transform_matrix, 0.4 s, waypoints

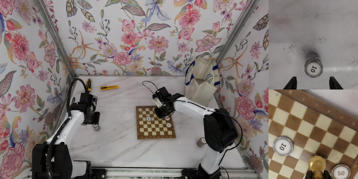R 345 -108 74, 25 12 -96, 47 -88 1, 19. L 278 299 109, 30 0 -95, -3 -100 0, 49. Camera -123 54 888, 64 1 -77, 1 -100 0
right matrix: 0.848 0.467 0.251 0.345 0.450 -0.884 0.124 -0.108 0.279 0.008 -0.960 0.074; gripper: 0.019
left matrix: 0.953 -0.026 0.301 0.278 -0.026 -1.000 -0.004 0.299 0.301 -0.004 -0.953 0.109; gripper: 0.049

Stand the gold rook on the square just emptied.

right matrix: 0.856 0.462 0.233 0.341 0.444 -0.887 0.128 -0.112 0.266 -0.006 -0.964 0.067; gripper: 0.006
left matrix: 0.953 -0.027 0.303 0.278 -0.026 -1.000 -0.005 0.299 0.303 -0.003 -0.953 0.109; gripper: 0.048
